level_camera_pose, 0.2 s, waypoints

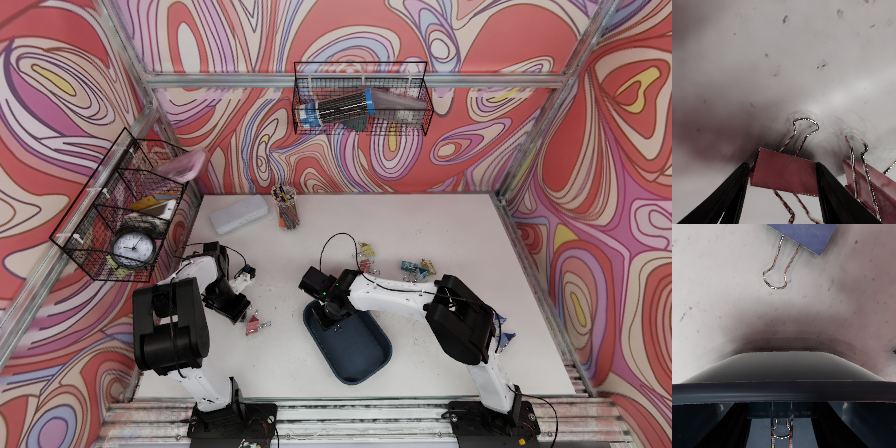R -15 859 373, -13 97 19, 85 1 53, 49. L -294 865 384, 4 100 -3, 89 -5 -46, 58. Camera 884, 0 77 64, 100 0 0
R496715343487597519585501553049 L427716346504600497589495454058

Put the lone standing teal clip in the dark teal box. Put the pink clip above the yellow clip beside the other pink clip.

R497715343487597519585500553033 L427716346504600497589495454033
